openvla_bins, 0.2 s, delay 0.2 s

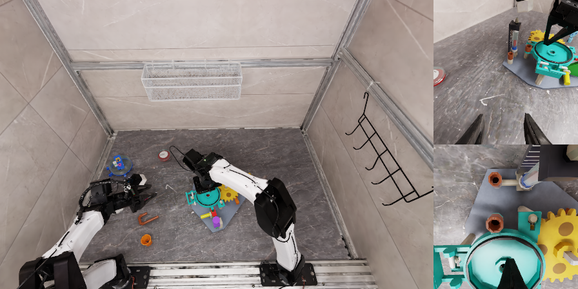R -39 183 871, -3 46 89, 95 -25 16, 0. L -269 191 832, 72 -15 67, 60 61 -51, 41. Camera 896, -1 -64 -77

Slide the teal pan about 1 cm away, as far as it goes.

128 129 129 127 129 129 0 128 128 128 128 128 128 111
